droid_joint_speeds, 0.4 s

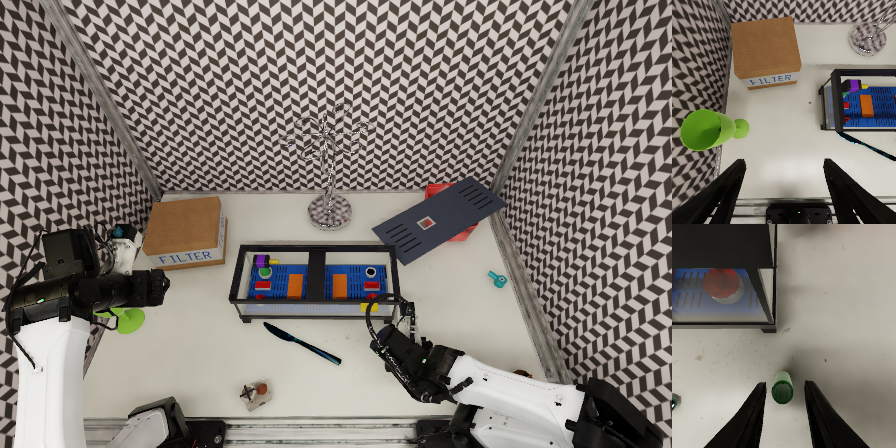R joints 53 58 21 -28 30 46, 191 -190 54, 61 -1 -79, 0 -100 1, 40. L joints 17 57 70 -69 10 15, 236 348 266, 58 0 -82, 0 -100 0, 77. Camera -119 -37 889, 63 0 -78, 0 -100 -1

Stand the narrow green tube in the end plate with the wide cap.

[-0.05, 0.05, -0.03, 0.08, -0.02, -0.04, 0.57, 0.00, 0.00, 0.00, 0.00, 0.00, 0.00, 0.21]
